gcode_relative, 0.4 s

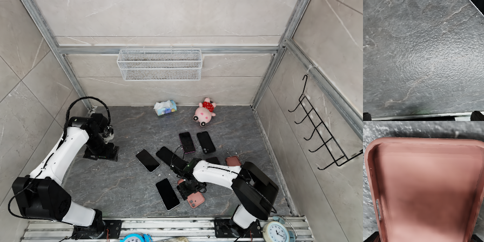R 156 -108 22, -1 -1 -100, 52 -86 0, 74. L 256 285 170, -2 1 -100, -9 -100 -1, 91. Camera -117 -57 888, 64 -1 -77, -1 -100 0

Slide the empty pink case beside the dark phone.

T1 G91 G1 X0.0 Y-0.4 Z0.1 A0.0 B0.6 C0.0 S87.3
T2 G91 G1 X0.0 Y0.0 Z0.0 A0.0 B0.0 C0.0 S91.4
